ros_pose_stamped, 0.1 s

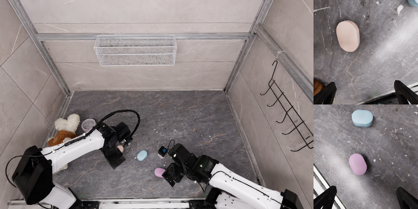R 150 -123 108, 31 38 -87, 78 -63 0, 93. L 210 162 93, 6 16 -99, -73 -66 -15, 93. Camera -122 -53 891, 64 -1 -77, -1 -100 0
right_pose: {position: {x: 0.1496, y: -0.1230, z: 0.1080}, orientation: {x: -0.874, y: -0.416, z: -0.229, w: 0.107}}
right_gripper: {position: 0.0930}
left_pose: {position: {x: 0.2100, y: 0.1620, z: 0.0926}, orientation: {x: -0.912, y: 0.402, z: 0.006, w: 0.083}}
left_gripper: {position: 0.0926}

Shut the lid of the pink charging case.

right_pose: {position: {x: 0.1495, y: -0.1232, z: 0.1078}, orientation: {x: -0.874, y: -0.416, z: -0.228, w: 0.107}}
right_gripper: {position: 0.0936}
left_pose: {position: {x: 0.2187, y: 0.1595, z: 0.1129}, orientation: {x: -0.907, y: 0.410, z: -0.030, w: 0.088}}
left_gripper: {position: 0.0936}
